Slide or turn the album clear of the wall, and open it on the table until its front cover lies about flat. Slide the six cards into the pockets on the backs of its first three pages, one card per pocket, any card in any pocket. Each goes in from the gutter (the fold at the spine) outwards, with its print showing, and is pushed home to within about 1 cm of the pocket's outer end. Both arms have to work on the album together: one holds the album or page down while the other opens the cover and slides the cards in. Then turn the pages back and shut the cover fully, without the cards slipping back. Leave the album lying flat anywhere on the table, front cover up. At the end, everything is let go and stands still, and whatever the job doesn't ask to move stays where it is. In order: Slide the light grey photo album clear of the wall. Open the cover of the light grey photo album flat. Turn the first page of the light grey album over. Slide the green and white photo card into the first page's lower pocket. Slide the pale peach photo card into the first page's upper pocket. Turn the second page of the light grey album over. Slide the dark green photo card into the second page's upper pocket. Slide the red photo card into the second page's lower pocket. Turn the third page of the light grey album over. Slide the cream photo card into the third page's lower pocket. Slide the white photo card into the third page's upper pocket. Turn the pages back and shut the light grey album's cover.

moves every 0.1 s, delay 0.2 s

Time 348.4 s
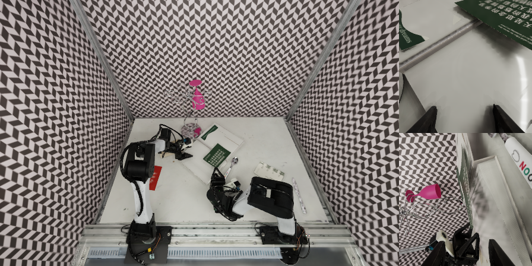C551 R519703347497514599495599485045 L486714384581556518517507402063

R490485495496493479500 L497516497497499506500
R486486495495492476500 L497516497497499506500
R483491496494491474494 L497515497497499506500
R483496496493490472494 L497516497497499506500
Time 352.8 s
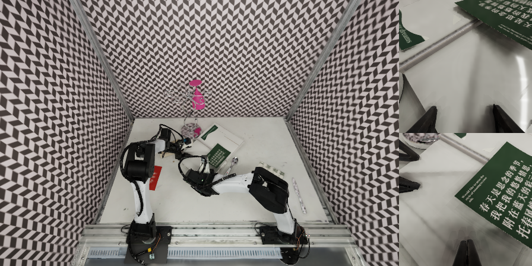C551 R506709354503559580600496499000 L486714384581556518517507402063

R499503501 L497516497497499506500
R499503500 L497516497497499506500
R500503500 L497516497497499506500
R500502500 L497516497497499506500
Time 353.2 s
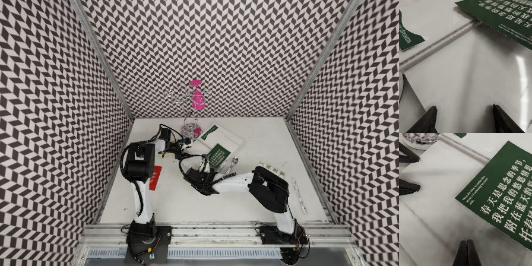C551 R506710354502560580600499499000 L486714384581556518517507402063

R500503500 L497516497497499506500
R500502500 L497516497497499506500
R500502500 L497516497497499506500
L497516497497499506500
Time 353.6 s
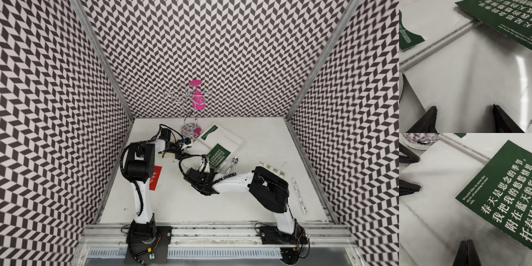C551 R506710354502560580600499498000 L486714384581556518517507402063

L497516497497499506500
L497516497497499506500
L497516497497499506500
R503502502499500500500 L497516497497499506500
R505504503497500500500 L497516497497499506500
R507504505 L497516497497499506500
R508503506 L497516497497499506500
